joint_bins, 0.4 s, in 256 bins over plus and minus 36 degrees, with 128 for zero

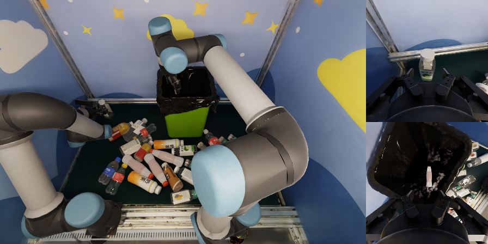R joints -160 -85 79 -91 -99 80, 490 -21 399, 17 -11 -98, -86 -50 -9, 71. L joints -169 -60 124 -207 -107 12, 609 479 116, 80 -15 -58, -18 -98 0, 80. Camera -130 -64 880, 64 -1 -77, 0 -100 1

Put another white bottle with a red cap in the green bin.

137 88 181 93 143 202 214 128 128 128 128 128 128 239
